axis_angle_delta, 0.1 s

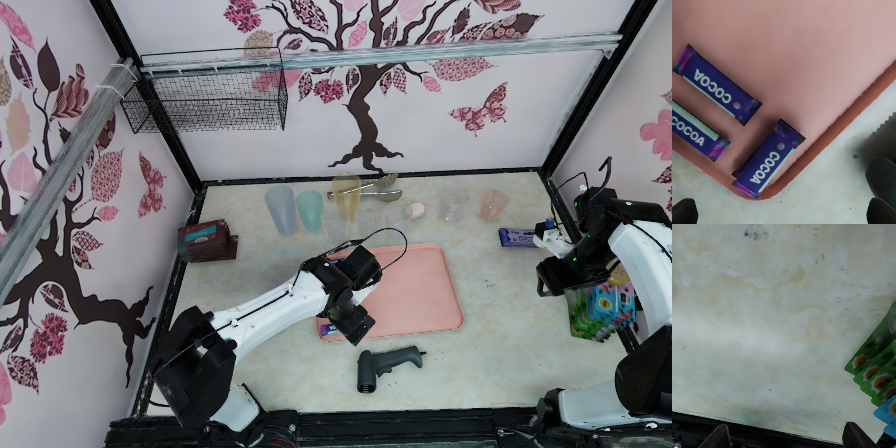R 248 -341 171, 2 5 -100, 26 -97 -4, 60. L 214 104 97, 16 -8 -98, -70 -71 -5, 90. Camera -120 76 886, 60 5 -79, 2 -100 -5

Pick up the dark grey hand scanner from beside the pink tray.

right position: -1.6 4.6 -0.6; rotation: 0.21 0.08 0.97 14.3; gripper: 6.0
left position: 1.5 1.1 0.2; rotation: -0.56 -0.14 0.82 6.2; gripper: 9.0
